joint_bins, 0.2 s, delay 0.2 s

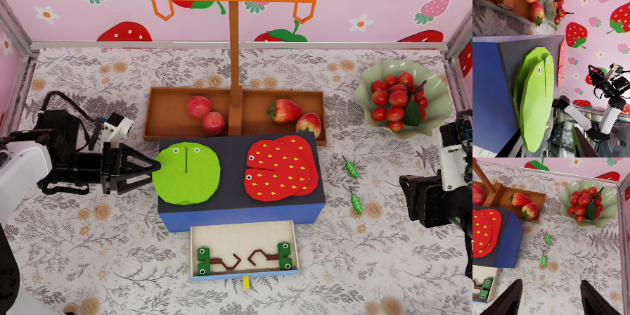R joints -8 52 62 -57 -12 -14, 252 -303 267, 70 12 -71, 18 -98 1, 62. L joints 3 101 64 -55 75 2, 306 162 173, 5 -97 -25, 2 -25 97, 48. Camera 5 -6 867, 43 1 -90, 0 -100 -1

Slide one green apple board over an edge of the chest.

128 128 128 128 128 128 164 128 128 128 128 128 128 0
